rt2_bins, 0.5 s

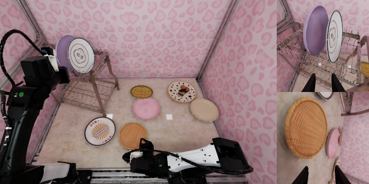R 145 -74 102, 82 24 -52, 53 4 85, 43. L 365 297 449, 93 11 -36, 11 -99 0, 30. Camera -130 -52 873, 64 0 -77, -1 -100 -1

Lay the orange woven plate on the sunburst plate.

0 116 138 114 117 129 143 142 128 128 128 128 128 128 174
